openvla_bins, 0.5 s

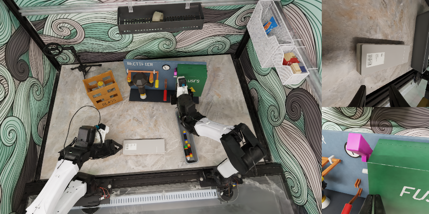R 86 -104 950, -12 -78 61, 99 -13 4, 2. L -202 192 911, 59 10 80, 77 -36 -52, 35. Camera 992, -1 -46 -89

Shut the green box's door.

127 129 127 127 128 128 6 128 128 128 128 128 128 91
